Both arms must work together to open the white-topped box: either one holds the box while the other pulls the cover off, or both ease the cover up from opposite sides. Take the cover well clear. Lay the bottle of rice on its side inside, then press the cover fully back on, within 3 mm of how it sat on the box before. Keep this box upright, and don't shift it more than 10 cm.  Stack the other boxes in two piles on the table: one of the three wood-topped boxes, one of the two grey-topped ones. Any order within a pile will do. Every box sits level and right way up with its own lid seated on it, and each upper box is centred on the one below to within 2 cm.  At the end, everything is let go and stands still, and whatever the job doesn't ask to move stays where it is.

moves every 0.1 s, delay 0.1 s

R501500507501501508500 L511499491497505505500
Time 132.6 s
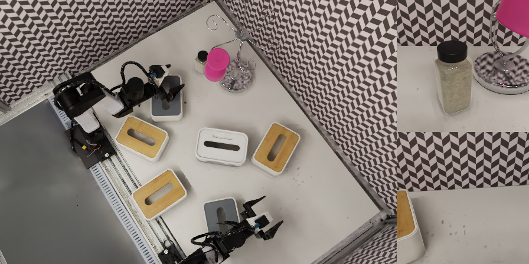C575 R561811263583512555555504417096 L475816386582515555556497417095

R502501514502502516500 L523498483495510510500
R503498520503503523500 L528494474493515514495
R501498522503505526500 L527495468492517517495
R497507520500507531494 L518506462490517521493
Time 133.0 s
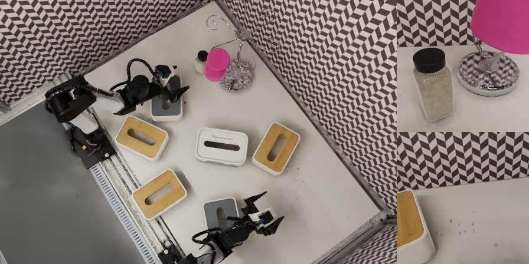C575 R562809268581519555554512417096 L482812382586521547548497413092

R493515517497508533494 L511513458488517525500
R488515517496509534492 L506515457488517526494
R485512516496510533495 L503511458489517525500
R480509518496510532493 L501510458490517525494
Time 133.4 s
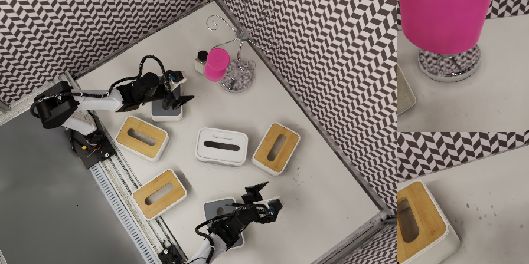C575 R561808276576539553546525415089 L487810372587538532536496407085

R477509519496511531495 L500509458490517525500
R471513521496511531492 L500508460491516524494
R467517522496511531494 L501508462491515524500
R472516513496510524500 L499512472493512520500
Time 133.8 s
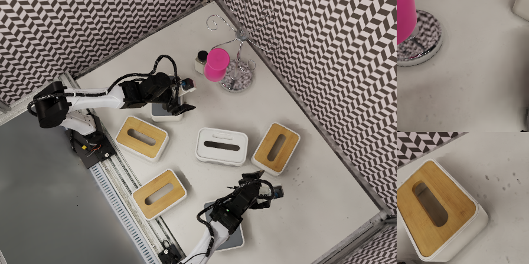C575 R554807287563561548531536412079 L491809360580559512520493402077

R472513513497510522493 L499514474493511519500
R471510515497510520494 L500512475494511518500
R471507519498508519500 L505507475494511516500
R469505522499508518500 L508504474495512515495
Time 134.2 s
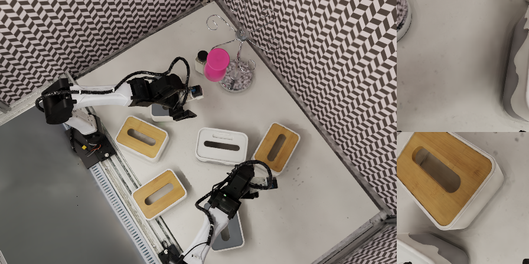C575 R545810294551575543517540410072 L493811353569572500511490401076

R467506521499509519500 L508504475495511516495
R465506524499508520500 L508505474495511516500
R463505524498508519500 L510505471494512517500
R466505519497507517500 L509506471494512517500
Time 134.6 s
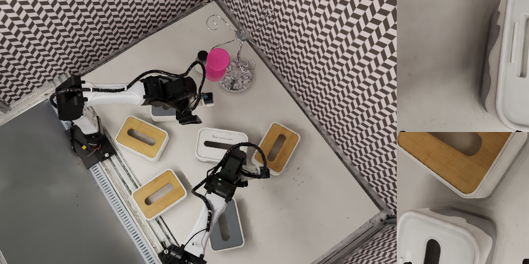C575 R536811303540582540505542409072 L498811346559580491502487401071

R469505514497507515500 L507506473495512516500
R479505506497506511500 L500506480496509513500
R486504503497505508500 L497505482496508512500
R490503501497503506500 L498503483497507510500
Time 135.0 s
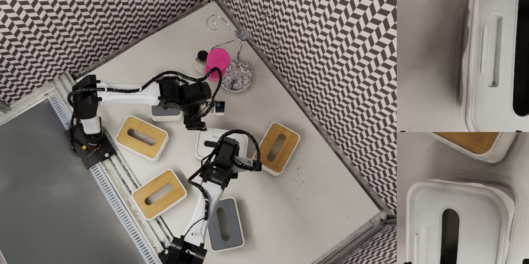C575 R528812308531587538495541409072 L502811339547586483495483402071

R491502503498502505500 L502501483497507509500
R491501504498501504500 L501502484497506508500
R491501504498501503500 L500502486497506508500
R492501504498501503500 L499503488497505507500
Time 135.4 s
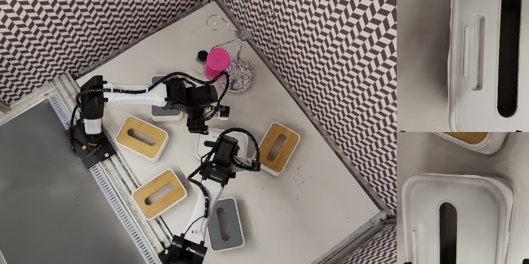C575 R526812308529589536492540409072 L504810336541589479491481402071

R493501503498501503500 L500502487497505507500
R494501503498500502500 L499503487497505507500
R494500503 L499502488498505506500
R494500502 L497503491498504505500
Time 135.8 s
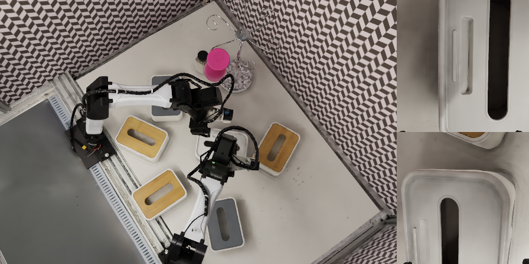C575 R525812309528589535490539409072 L506810334537590477489480403071

R495500502 L496503494498503504500
R496500502 L497503496498502503500
R497500502 L498503496498502503500
R497500502 L499502496498502502500
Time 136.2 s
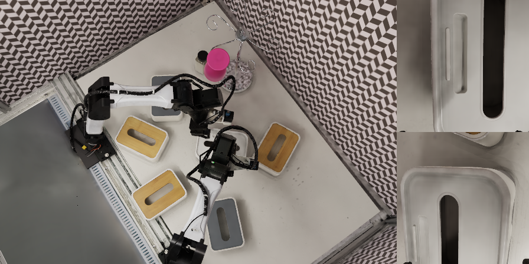C575 R524812309527590535490539408072 L505810332534591476488479403071

R497501501 L499502497
L498501498
hold
hold
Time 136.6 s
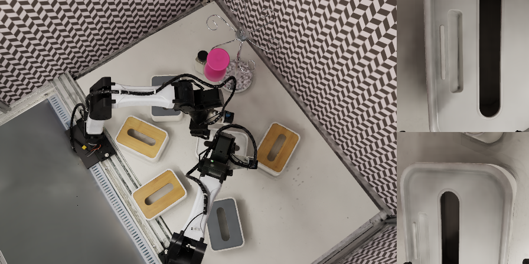C575 R524812310527590534490538408072 L505811332532591474487477404071

hold
hold
R503509501498501501500 L503507501501500502500
R506519501495502502500 L505513502500500503500
R507525500494502503500 L506520501500500505500
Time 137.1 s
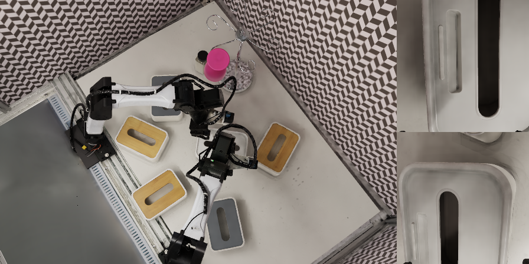C575 R524813310527590534490538408072 L505811331532591474486477404071

R507525497494502503500 L504523501500500506500
R506523496494502502500 L504524500500500506500
R508522496495503502500 L504525500500500506500
R509523497494503502500 L504525499500501506500
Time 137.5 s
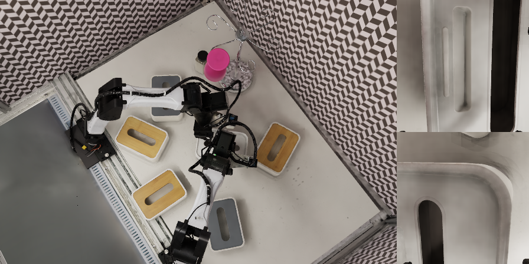C575 R524821310524593527489530405072 L507819332526593473488475404071

R510521498495503502500 L504522498500501505500
R510516499496502501500 L503518497500501504500
R508510498498502501500 L501512496
R507508498498502501492 L501509496500501502492
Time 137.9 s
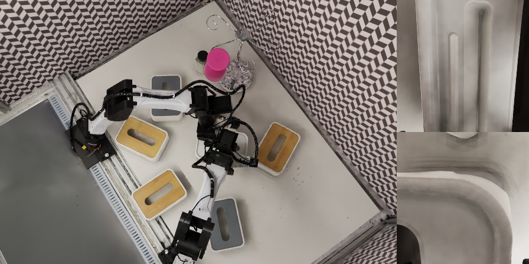C575 R525828311522595521487525404072 L508826331520594472489474404071

R507507499498502501492 L502508496500501502492
R507508499498502501495 L502510497
R506510498 L501511497500501503500
R506510497 L500511496
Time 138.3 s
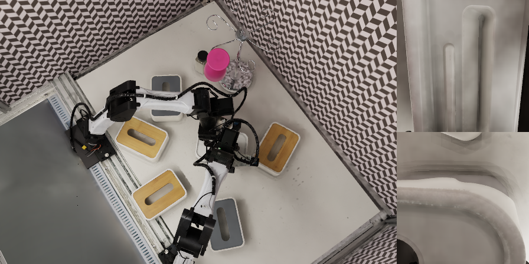C575 R526830311522595520486523404065 L509828331519594472488474404064

R506509497498501501500 L500510496
R506507498 L499507497
R506504498 L499505498
R505502498 L499504499
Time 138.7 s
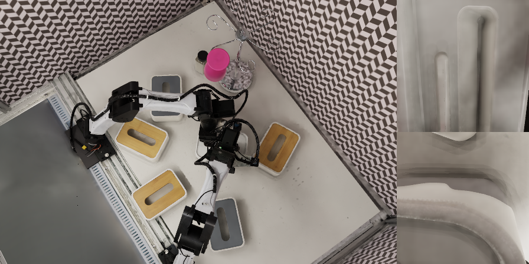C575 R527832311521596518485521403065 L509830330517594472488474404064

R505501498 L499504499
R505501498 L499504499
R505501498 L500504499
R504501498 L499504499
R502501499 L499504500
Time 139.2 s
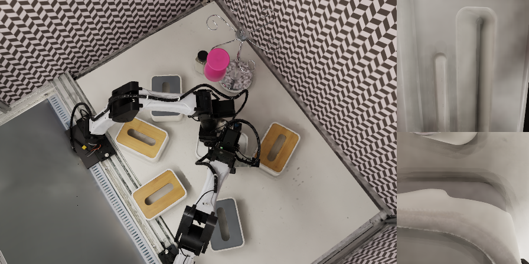C575 R527833311521596518485521404065 L509830330517594472488474404064

L499503500
L498503501
L498503500
L498502501
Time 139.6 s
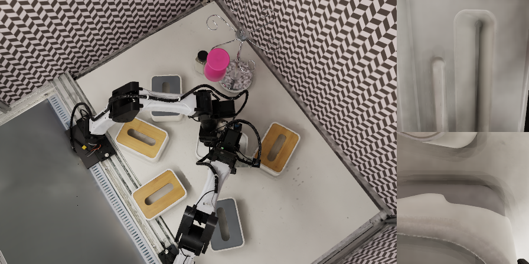C575 R528833311521596518484521404065 L510831329517594472488474404064

L499501501
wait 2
R500500500500500500495 L500500500501500501495
R500500500500500500495 L500500501501500501495
R500500500500500500494 L500500501501500501494
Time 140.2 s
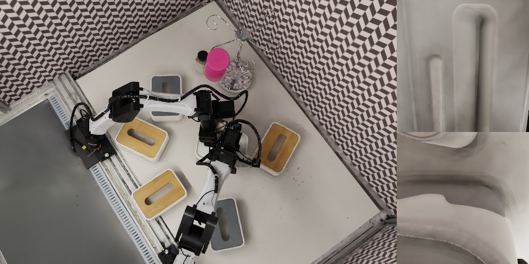C575 R528833311521596518484521404063 L509831329517594472488473404061

R500500500500500500494 L500500501501500501494
R500501500500500500494 L500500501500500501495
R500500500500500500494 L500500500500500500494
R500500500500500499494 L499500500499501500495
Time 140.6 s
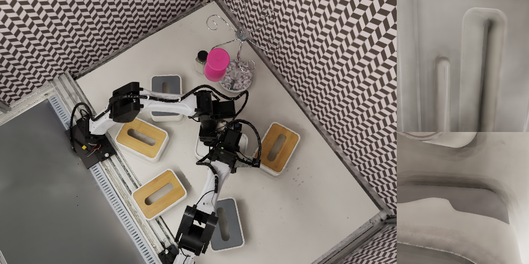C575 R528833311521596518484521404056 L510831330517595473488474404057

R500500500500500499495 L499500499499501500495
R500500500500500500507 L499500499499501500507
R500500497504500499500 L498499494495501501500
R499499494507500498500 L498498491492500501500
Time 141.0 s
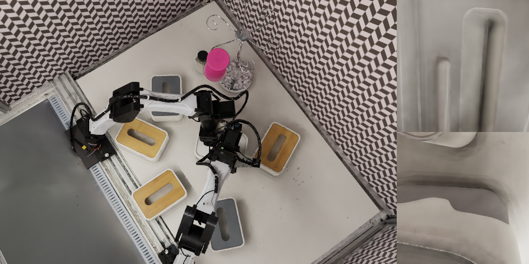C575 R528833311521596518484521404056 L510831330516595473488475404057

R499499494508500498500 L498498490492501501500
R499497493508500499500 L497498485489501502500
R499497492508499499500 L496498484486500502500
R498497491509499499500 L496498482484500503500
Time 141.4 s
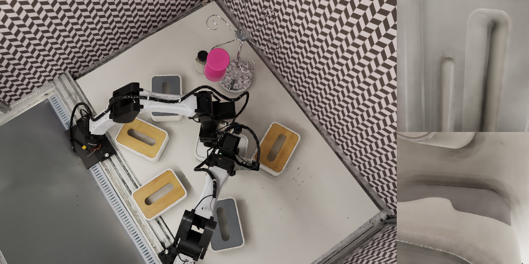C575 R528833310524594524484528405057 L510831329516595473487475404057

R498497491510499499507 L495498480480500503500
R498496492512498499500 L495498480477500504500
R499496494513498499507 L495498482474499505507
R499496497514498499500 L495497484472499505500
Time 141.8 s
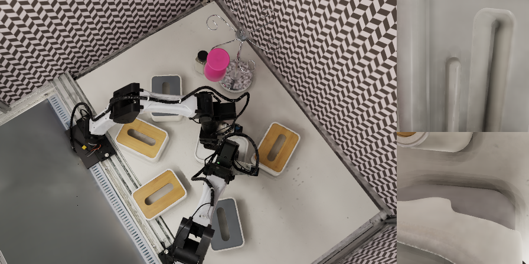C575 R528832307527591532484538409061 L510830326516594468486470406060

R499497500511497500507 L495498488475498505507
R498497501508497501500 L494500490478498504500
R498498501506497502507 L495501490480498503507
R498498501505497502500 L495500490481498503500
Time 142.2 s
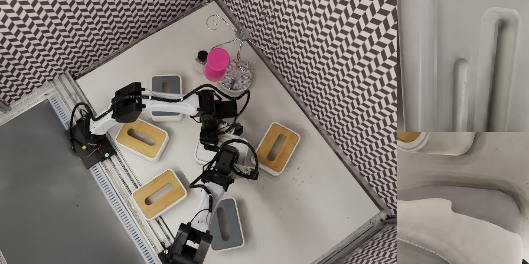C575 R528831307529588538484544411064 L510829325514591462486464408063

R498498501505497502500 L495501490482498503500
R498499501504497502500 L495501490483498503500
R498499500504497502500 L495500490485499503500
R498499500504497503507 L496500490487499502507
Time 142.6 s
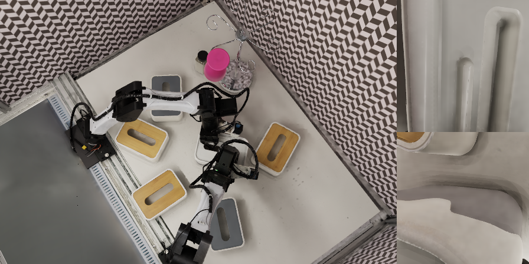C575 R528831307529587539485545412066 L510829325514589457487459410064

R498499500504498503500 L496500490488499502500
R497499500504498503500 L496499490489499502500
R497499500504498503500 L496499490490500502500
R497499499503498503500 L496499490491500502500
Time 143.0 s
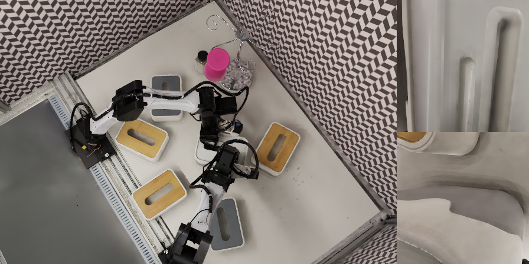C575 R528831307529587540485545412067 L510829325514588454488456411065

R497500499503498503500 L496499490492500502500
R497499499503498503500 L496499490492500502500
R497499499503498503500 L496499490493500502500
R497500499503498503500 L496499491493500502500
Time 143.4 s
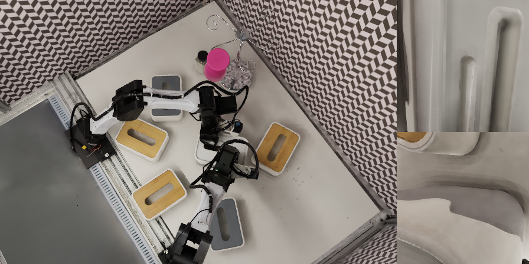C575 R528831307529587540485545412067 L510829325514587453488455412065

R497499499503498503500 L496499490493500502500
R497499499503498503500 L496500490494500502500
R497500499503498503500 L496500490494500502500
R497499499503498503500 L496500491494500502500
R497497497503499501514 L498498497497500501514
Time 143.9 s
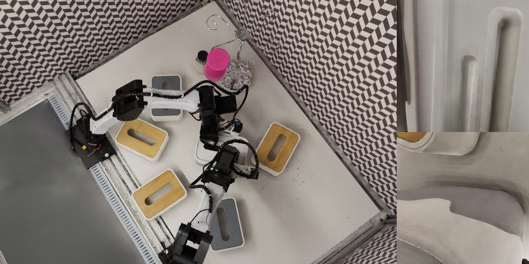C575 R528831307529587540485545412067 L510829325515587453488454412066

R497495494502499500509 L499496504500500499509
R494486491504499499508 L499487509503499497507
R493473491507499497500 L501473512508500492500
R491461488510499496500 L502460517511499488500
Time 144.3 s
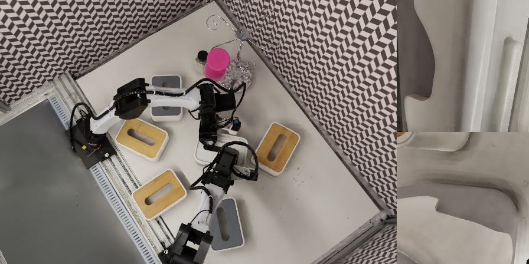C575 R527832305527587540485545412077 L508831325512582444493445417076

R489455487512498495500 L501449522513498486500
R492451491513499495500 L504434520514498481500
R495450496513499495500 L507426514515499478500
R495459500508499496500 L503427514515500477500
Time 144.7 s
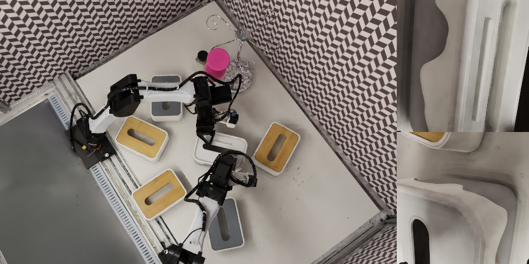C575 R526820302531581549488555417077 L507823329519581445493445417077

R494470500502500497500 L499432517515499478500
R494476500498500498500 L497438520515497479500
R494479500494501499500 L493446529514495478505
R494485497490503499500 L490451535514494477505
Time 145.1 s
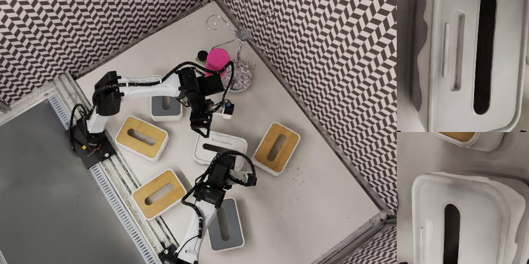C575 R524812303532579552490557419077 L504809333531579448488449415078

R493493496487504500500 L489454540514493476500
R494500493487504501500 L497458533515495478500
R494502491486504501495 L497461532516495477500
R494500491485505500495 L494464533516495477500
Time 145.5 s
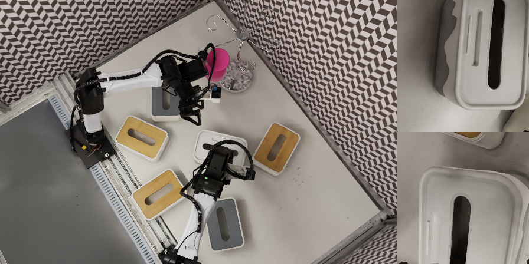C575 R523809305533583545490551414077 L498803342543577452490451413081

R492497494485505500500 L488466540516493476500
R493498493488504500500 L495464535517494478500
R492501493486504500495 L497465535518495476507
R491503494484505499495 L496468536519495476506
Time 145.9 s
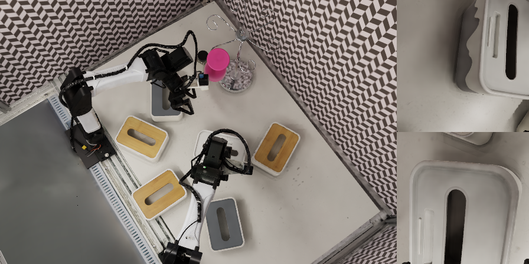C575 R521810305532589533488539408073 L491801352556571458491454412083

R489502499483505499500 L492472541519493476500
R489503496484504499500 L494471548522493474500
R491503490485504499500 L499469549524494471500
R494502487487504499500 L503469543524496473500
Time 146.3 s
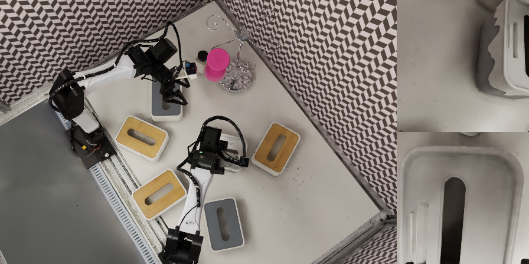C575 R518811309532592522487527405069 L486802361567565464493457410087

R494500488489504499500 L508469545525497473506
R494500490490504499500 L513468547526498473506
R495499491491503498500 L514468547526499474500
R496499491493503498500 L517475548525500476500
